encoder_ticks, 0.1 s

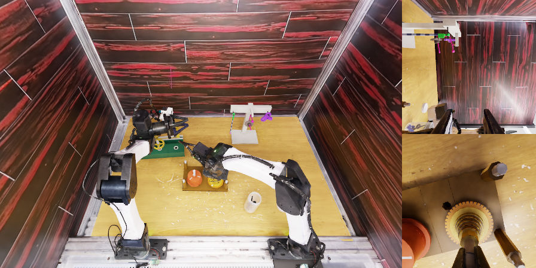R joints 53 116 96 -65 14 68, 278 -2 102, 25 -7 -97, -27 -96 0, 11. L joints -1 107 68 40 73 -91, 443 135 270, 27 -96 0, 1 0 100, 30. Camera -124 62 885, 63 0 -77, 0 -100 -1
2654,3367,3139,1310,2203,2820,11,2032,3270,2823,2501,2882,1012,30

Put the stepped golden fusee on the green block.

2654,3366,3187,1258,2209,2825,0,2027,3271,2824,2500,2880,1012,30
